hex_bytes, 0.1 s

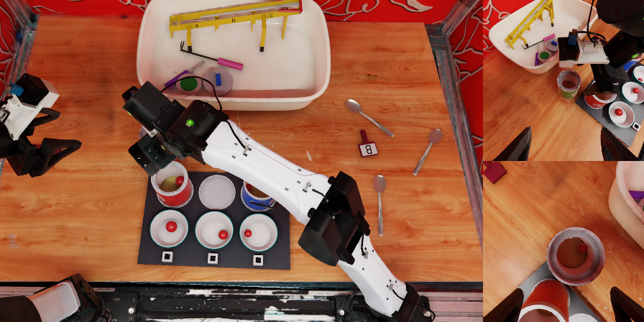R -143 731 334, -36 88 32, 70 3 72, 86. L -282 593 291, 59 64 49, 63 1 -78, 64. Camera 860, 3 93 37, 100 -3 0

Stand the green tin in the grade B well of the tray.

8008008007FE7FA7F5002800800800800800800441
